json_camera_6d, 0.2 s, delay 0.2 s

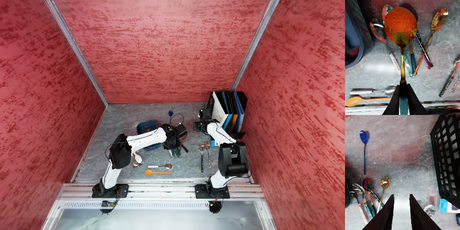R 184 96 932, -12 19 98, 99 10 10, 29. L -3 218 863, 5 51 86, 99 -15 3, 13. Camera 901, 1 -64 -77
{"right": {"position": [0.184, 0.096, 0.932], "rotation": [0.077, -0.977, 0.196, 0.990, 0.099, 0.103], "gripper": 0.029}, "left": {"position": [-0.003, 0.218, 0.863], "rotation": [-0.143, -0.850, 0.507, 0.988, -0.151, 0.026], "gripper": 0.013}}

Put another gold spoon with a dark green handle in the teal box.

{"right": {"position": [0.099, 0.179, 0.914], "rotation": [0.229, -0.916, 0.329, 0.973, 0.207, -0.101], "gripper": 0.024}, "left": {"position": [-0.125, 0.160, 0.883], "rotation": [-0.274, -0.842, 0.465, 0.960, -0.267, 0.083], "gripper": 0.000}}
